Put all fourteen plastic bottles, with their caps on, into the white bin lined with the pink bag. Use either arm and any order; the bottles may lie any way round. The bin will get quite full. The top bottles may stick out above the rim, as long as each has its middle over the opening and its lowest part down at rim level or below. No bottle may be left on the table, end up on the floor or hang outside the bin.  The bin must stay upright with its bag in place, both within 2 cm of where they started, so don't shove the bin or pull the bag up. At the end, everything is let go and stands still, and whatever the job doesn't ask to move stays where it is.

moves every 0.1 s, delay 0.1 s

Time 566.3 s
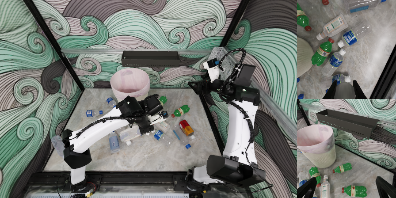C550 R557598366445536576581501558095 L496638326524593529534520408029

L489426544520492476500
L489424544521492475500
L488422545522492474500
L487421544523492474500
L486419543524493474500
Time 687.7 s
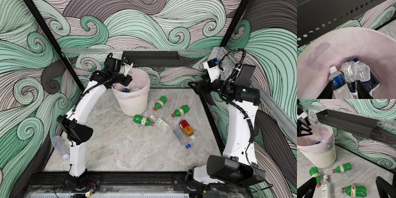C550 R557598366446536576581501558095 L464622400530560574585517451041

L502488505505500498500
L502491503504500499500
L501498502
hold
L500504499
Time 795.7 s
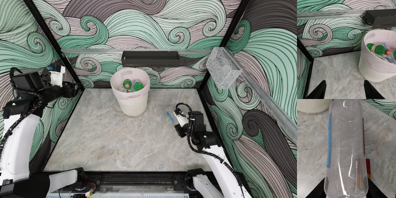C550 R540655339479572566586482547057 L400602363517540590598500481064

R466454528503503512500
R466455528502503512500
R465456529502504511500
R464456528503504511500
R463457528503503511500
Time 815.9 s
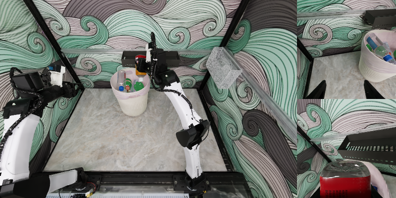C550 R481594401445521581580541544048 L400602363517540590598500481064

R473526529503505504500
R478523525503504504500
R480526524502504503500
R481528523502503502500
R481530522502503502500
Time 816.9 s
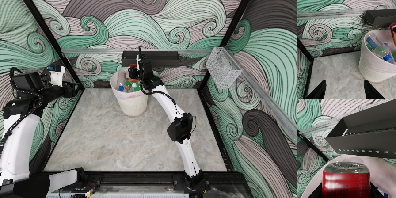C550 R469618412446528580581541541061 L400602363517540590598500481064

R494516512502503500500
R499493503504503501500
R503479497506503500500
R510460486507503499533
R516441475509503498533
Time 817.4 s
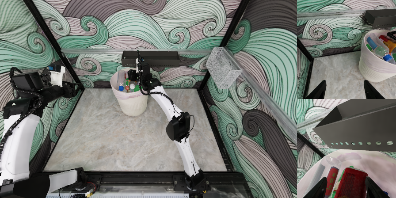C550 R469622413447531579583540540078 L400602363517540590598500481064

R520426465511503498517
R516433471511503500500
R515439469510502498500
R513462469506500493500
R513477466503498488500
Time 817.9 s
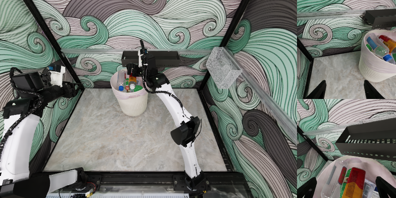C550 R476601401448526581584534543094 L400602363517540590598500481064

R514485460502496485500
R514490455501494482500
R508494467501495487500
R506499472501495487500
R504507476499495487500
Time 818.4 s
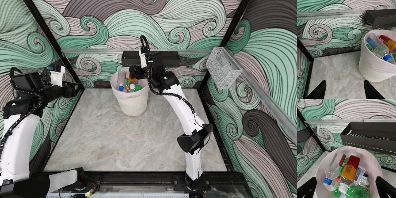C550 R482595387448535578585519549094 L400602363517540590598500481064

R503511476498495486500
R502506479499495489500
R502501480500496491500
R502497483501496493500
R501496485501497494500
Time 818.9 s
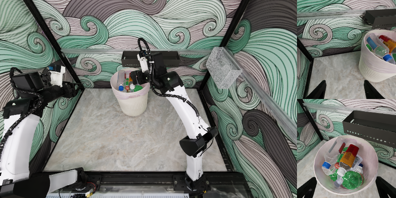C550 R484600379449546573584509553094 L400602363517540590598500481064

R501493487502497495500
R500490488503497496500
R499487489503497496500
R499485489503497495500
R497488493503498497500
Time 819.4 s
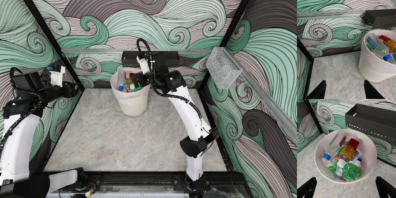C550 R486596374449549571582503557094 L400602363517540590598500481064

R494504501500499496500
R491521508496500495500
R491519509497500497500
R491514509
R492510508
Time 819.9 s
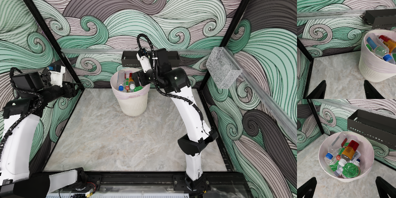C550 R486596372450551570582501558094 L400602363517540590598500481064

R493502507
R494499507
R496500507
R498501506
R500500503
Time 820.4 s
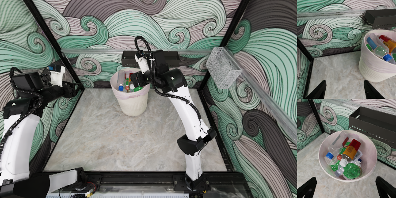C550 R484597373449550570581501559094 L400602363517540590598500481064

hold
hold
hold
R502498499
R501498499
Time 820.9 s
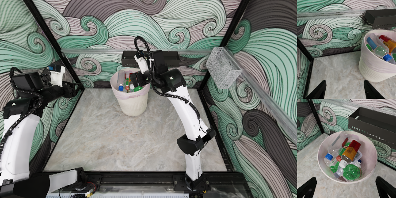C550 R484597374449550570581501558094 L400602363517540590598500481064

R501498498
R501498499
R501498499
R501498498
hold
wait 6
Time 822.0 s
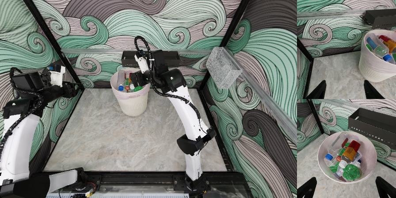C550 R484597374449550570581501558094 L400602363517540590598500481064

hold
hold
hold
hold
hold
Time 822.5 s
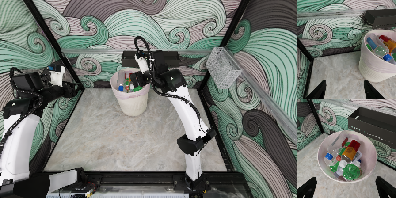C550 R484597374449550570581501558094 L400602363517540590598500481064

hold
hold
hold
hold
hold
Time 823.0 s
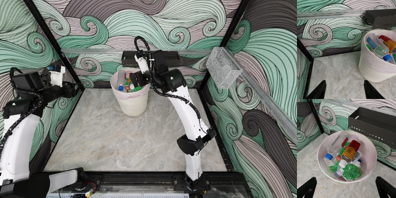C550 R484597374449550570581501558094 L400602363517540590598500481064

done
